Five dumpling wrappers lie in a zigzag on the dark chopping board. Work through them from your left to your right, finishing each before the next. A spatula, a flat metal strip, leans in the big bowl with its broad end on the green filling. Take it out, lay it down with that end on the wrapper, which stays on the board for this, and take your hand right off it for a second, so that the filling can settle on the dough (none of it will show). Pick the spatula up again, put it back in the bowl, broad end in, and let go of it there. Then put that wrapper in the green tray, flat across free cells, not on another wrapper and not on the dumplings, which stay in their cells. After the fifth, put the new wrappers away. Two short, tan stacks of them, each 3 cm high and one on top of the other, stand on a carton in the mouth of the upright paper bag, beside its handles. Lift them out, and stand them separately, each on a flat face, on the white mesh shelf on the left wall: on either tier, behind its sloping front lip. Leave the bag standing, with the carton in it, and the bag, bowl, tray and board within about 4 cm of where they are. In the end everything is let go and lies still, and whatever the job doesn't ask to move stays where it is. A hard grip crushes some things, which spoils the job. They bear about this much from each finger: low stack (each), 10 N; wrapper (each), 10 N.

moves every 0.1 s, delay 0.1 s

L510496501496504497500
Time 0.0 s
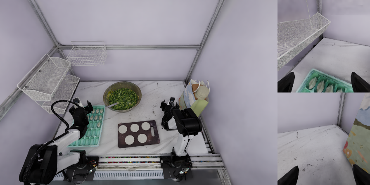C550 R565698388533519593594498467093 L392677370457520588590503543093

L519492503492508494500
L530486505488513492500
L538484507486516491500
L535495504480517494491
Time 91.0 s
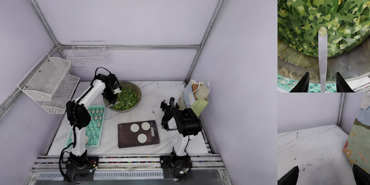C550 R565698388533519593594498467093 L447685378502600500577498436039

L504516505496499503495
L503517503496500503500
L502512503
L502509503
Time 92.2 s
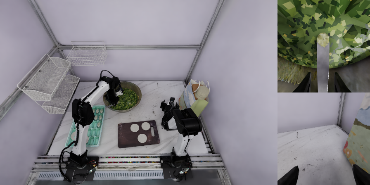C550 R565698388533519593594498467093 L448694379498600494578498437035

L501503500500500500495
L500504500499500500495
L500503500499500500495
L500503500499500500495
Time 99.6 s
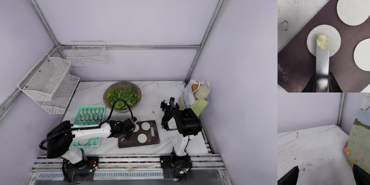C550 R565698388533519593594498467093 L482709328526592529577498437018

L502512501
L501515500
L500516500
L500514500
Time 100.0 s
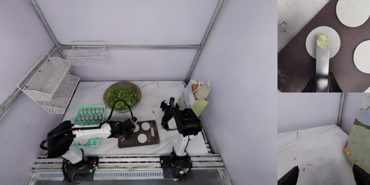C550 R565698388533519593594498467093 L482710328527592529577497437018

L501511500
L501509500
L500509500
L499509500499500502515
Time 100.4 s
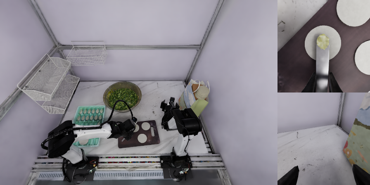C550 R565698388533519593594498467093 L483711328527592529577497437018

L499509499499500503515
L499508499499500502510
L499505499
hold
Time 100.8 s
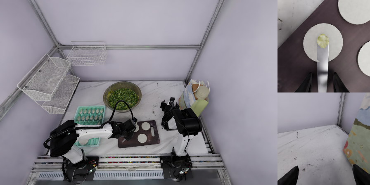C550 R565698388533519593594498467093 L482713328525593528578498437032

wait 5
L500491500
L500481500501500500500
L500472500502500499500
L502462502503500497500
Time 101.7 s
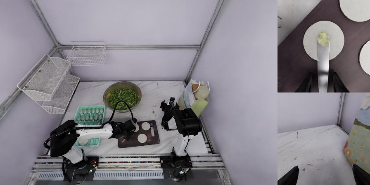C550 R565698388533519593594498467093 L482713328524593528577499437032

L503461503504500496500
L503466503503500497500
L501478501
L500485501
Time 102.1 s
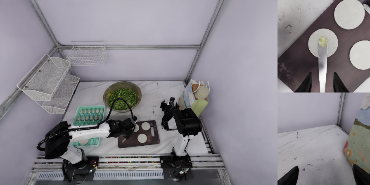C550 R565698388533519593594498467093 L483705328526592530577499437032

L500488501
L502487501
L503487502
L503486502
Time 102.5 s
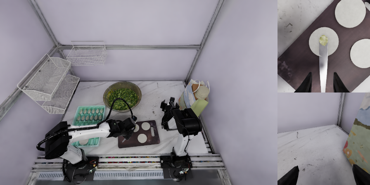C550 R565698388533519593594498467093 L482705328525592530577500437032

L503487502501500497500
L502491502
L501496501
hold
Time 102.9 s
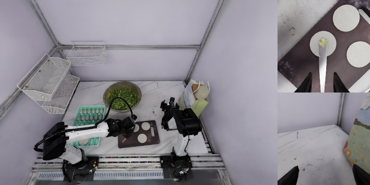C550 R565698388533519593594498467093 L483701328527591531577498437032

hold
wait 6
L501512501
L502523503
L502533504
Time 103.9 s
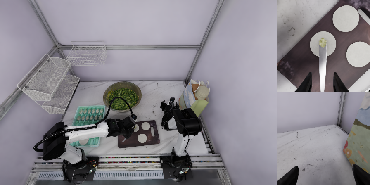C550 R565698388533519593594498467093 L484702329528591532577498437032

L499542503
L499537502
L501527502
L502516502
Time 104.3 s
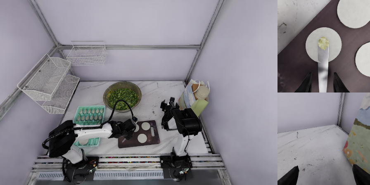C550 R565698388533519593594498467093 L483712329526592530577499437032

L500511501
L498510500
L496510499
L495511499
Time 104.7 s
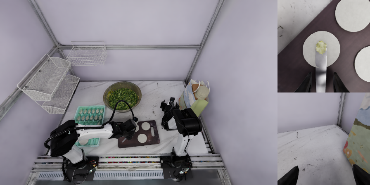C550 R565698388533519593594498467093 L485712330529590532577498437032

L494511498
L494510498499501502495
L497506498500501501495
L496506498499500502495
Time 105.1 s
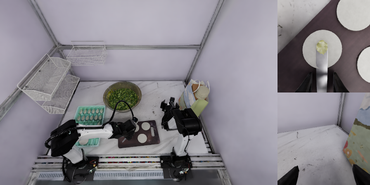C550 R565698388533519593594498467093 L484713330529590532577498436028

L496506497499500502495
L496506497498500502495
L496506496498500502495
L497506496498501502495
